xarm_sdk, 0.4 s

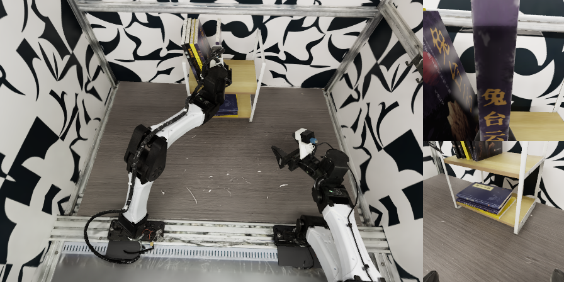R 275 -220 223, 81 53 -22, 55 -84 0, 90. L 562 23 325, 100 -4 -1, -3 -100 7, 12. Camera -125 38 904, 50 0 -86, 3 -100 2
right.set_servo_cartesian([275.3, -220.0, 222.6, 180.0, -77.1, 33.3])
right.set_gripper_position(845)
left.set_servo_cartesian([562.2, 23.4, 325.0, 99.7, -86.2, 78.3])
left.set_gripper_position(109)

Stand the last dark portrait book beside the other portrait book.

right.set_servo_cartesian([275.4, -220.1, 222.6, 180.0, -77.1, 33.3])
left.set_servo_cartesian([559.5, 43.9, 322.2, 90.9, -84.5, 91.6])
left.set_gripper_position(0)
